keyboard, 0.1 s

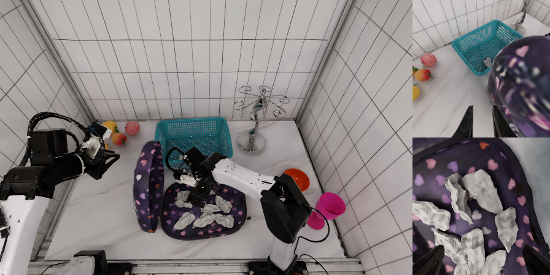R -31 793 384, -21 97 9, 35 -1 94, 92. L -293 555 394, 44 60 67, 84 -1 -54, 20. Camera 887, 0 76 64, 100 0 0

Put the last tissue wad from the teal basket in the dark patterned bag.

R> d2 r12 w21 i1 e5 j2 x1 L> x1
